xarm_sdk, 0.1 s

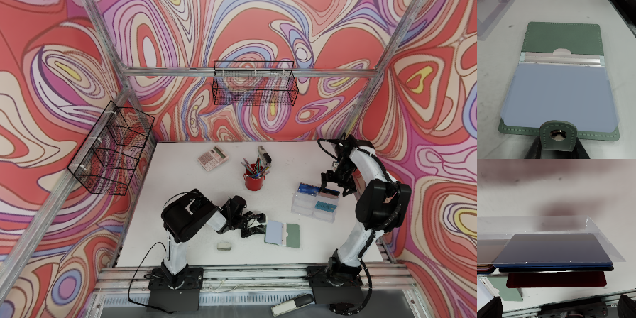R 300 -349 140, -18 5 -98, -29 -96 1, 89. L 184 -41 13, -10 -85 -51, -99 11 2, 21. Camera -124 74 888, 63 -1 -77, -2 -100 1
right.set_servo_cartesian([300.2, -349.4, 140.2, 179.5, 10.8, -17.2])
right.set_gripper_position(837)
left.set_servo_cartesian([183.7, -40.9, 12.9, 177.4, -59.4, -93.8])
left.set_gripper_position(196)

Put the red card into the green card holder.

right.set_servo_cartesian([302.5, -347.5, 132.9, 179.4, 11.9, -17.7])
right.set_gripper_position(847)
left.set_servo_cartesian([183.7, -40.9, 12.9, 177.5, -59.3, -93.8])
left.set_gripper_position(131)
